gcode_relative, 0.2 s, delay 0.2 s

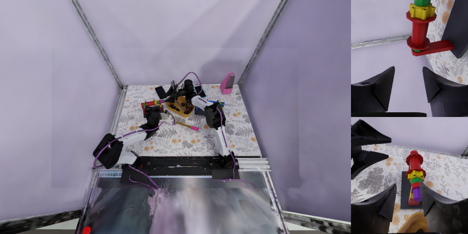R 439 106 196, -19 98 0, 98 19 7, 44. L 349 229 176, 94 18 -27, -27 -6 -96, 54. Camera -174 11 958, 51 2 -86, 1 -100 -2

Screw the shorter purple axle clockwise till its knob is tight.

T1 G91 G1 X0.1 Y-0.3 Z-0.5
